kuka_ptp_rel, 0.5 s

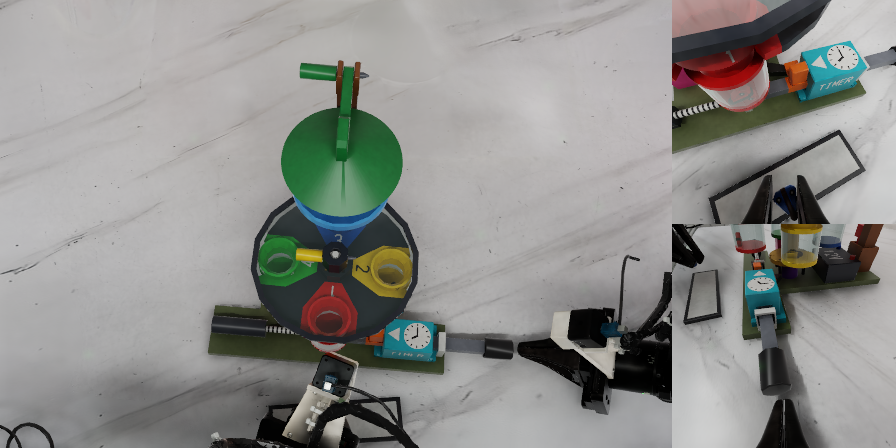R joints -22 95 24 -29 -66 -102, 198 -218 26, 26 87 -41, 96 -28 1, 0. L joints -87 86 38 -18 -40 -56, 124 12 56, 65 -29 -71, -39 -92 2, 15. Camera -10 16 853, 41 -1 -91, -1 -100 1

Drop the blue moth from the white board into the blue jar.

L: PTP_REL {A1 7.39, A2 -25.78, A3 0.37, A4 -9.10, A5 4.63, A6 18.46}
L: GRIP(8.5)
